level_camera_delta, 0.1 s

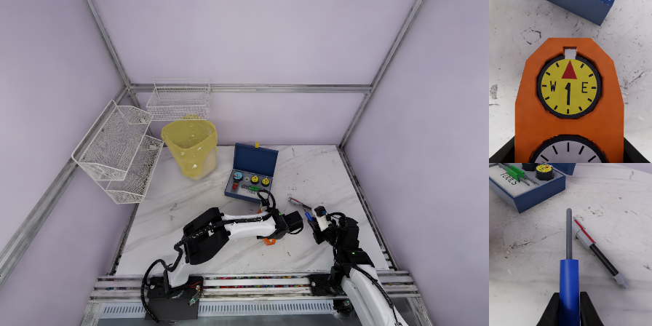R 305 830 362, -36 54 76, 88 -8 47, 16. L 109 850 343, -6 90 43, 98 -2 18, 68. Camera 901, 1 77 64, 100 -2 0

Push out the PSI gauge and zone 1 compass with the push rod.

R498497500500499501484 L486463499502514497459
